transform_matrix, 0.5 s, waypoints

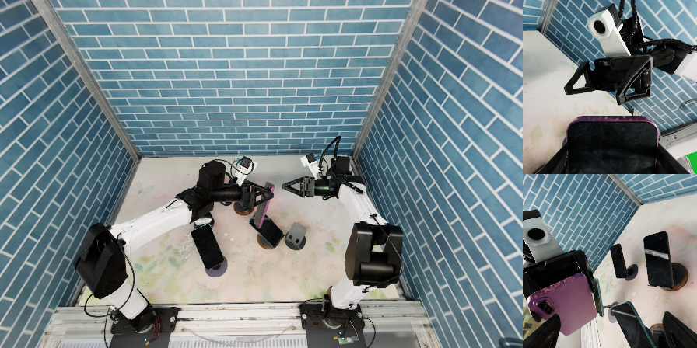R 355 -177 248, 20 96 -17, 59 -26 -77, 93. L 311 -97 273, 14 -96 -23, -73 -26 63, 71. Camera -124 -76 884, 65 -1 -76, -2 -100 -1
right matrix: 0.786 0.586 0.199 0.355 -0.052 -0.259 0.965 -0.177 0.617 -0.768 -0.173 0.248; gripper: 0.093
left matrix: 0.663 -0.734 0.143 0.311 -0.083 -0.262 -0.961 -0.097 0.744 0.626 -0.235 0.273; gripper: 0.071

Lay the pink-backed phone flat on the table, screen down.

right matrix: 0.664 0.729 0.167 0.299 -0.137 -0.101 0.985 -0.133 0.735 -0.677 0.033 0.293
left matrix: 0.661 -0.750 -0.029 0.289 -0.018 0.023 -1.000 -0.035 0.750 0.661 0.002 0.320; gripper: 0.061
